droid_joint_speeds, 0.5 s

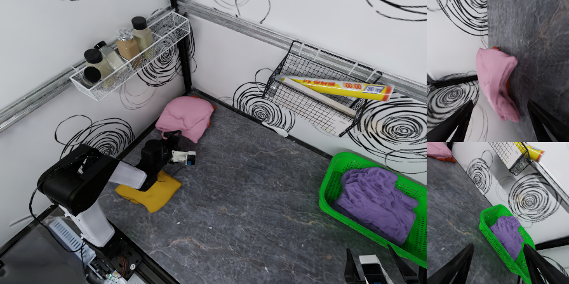R joints -14 71 37 15 -38 -51, 383 -294 217, 87 41 -27, 48 -63 61, 82. L joints 8 107 31 54 -2 90, 433 378 63, 91 18 -37, -36 -6 -93, 90. Camera 148 5 766, 44 30 -85, 56 -83 0

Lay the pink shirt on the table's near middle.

[0.00, 0.00, 0.00, 0.02, -0.02, 0.00, 0.11, 0.00, 0.01, 0.00, 0.02, 0.00, -0.01, 0.03]
